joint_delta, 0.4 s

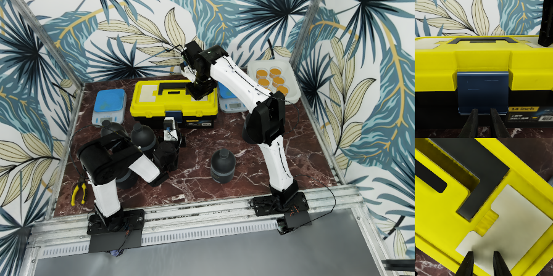R joints 33 123 129 -76 1 0, 408 -41 194, 27 17 -95, 54 -84 1, 20. L joints -54 108 27 79 -47 -2, 330 70 123, 99 -10 -6, -10 -99 0, 12. Camera -181 -28 852, 51 -4 -86, -10 -99 -2

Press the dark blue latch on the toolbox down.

R500490464516498501499 L528540530511527502499
